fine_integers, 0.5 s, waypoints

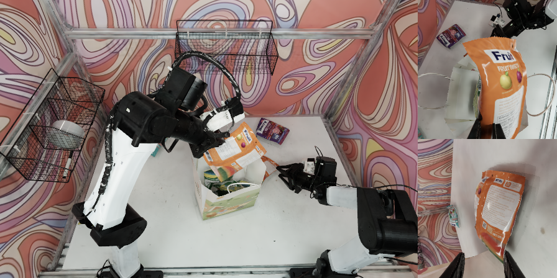R 364 -231 80, 65 58 -49, -38 -32 -87, 36. L 248 26 424, 31 -61 -73, -94 -32 -13, 10. Camera -124 60 880, 64 -1 -77, -2 -100 0
36371,-23120,8010,-19335,8836,-4983,3564,24803,2627,42444,21212,-15957,9404,1007

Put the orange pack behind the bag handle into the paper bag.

36042,-22860,7913,-19392,8441,-5026,3680,24733,2584,42541,21178,-15971,9427,704
